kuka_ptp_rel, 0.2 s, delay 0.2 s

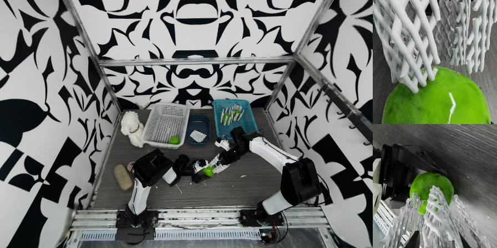R joints 19 90 63 -57 -34 -7, 245 -122 111, -10 56 -82, 43 -72 -54, 35. L joints -42 118 34 61 37 14, 233 -56 25, 12 -93 -34, -99 -13 0, 66. Camera -127 63 907, 63 0 -78, -1 -100 0

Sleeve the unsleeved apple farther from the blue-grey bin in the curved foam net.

R: PTP_REL {A1 0.49, A2 0.16, A3 -0.70, A4 1.41, A5 0.16, A6 8.70}
R: GRIP(36.6)
L: GRIP(56.5)
